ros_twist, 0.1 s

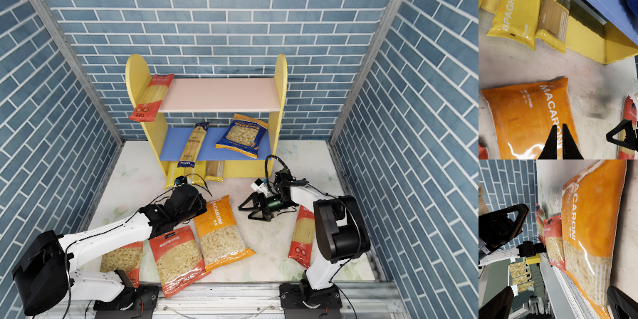R 254 -98 123, -12 91 -39, 8 -38 -92, 92. L 289 66 137, 64 -35 -68, 10 -85 52, 5. Camera -123 -65 881, 64 -1 -77, -1 -100 0

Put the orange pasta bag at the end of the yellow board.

right_twist: {linear: {x: 0.000, y: 0.000, z: 0.000}, angular: {x: 0.00, y: 0.00, z: 0.00}}
right_gripper: {position: 0.092}
left_twist: {linear: {x: -0.174, y: 0.052, z: -0.017}, angular: {x: 0.83, y: -0.48, z: -1.77}}
left_gripper: {position: 0.000}
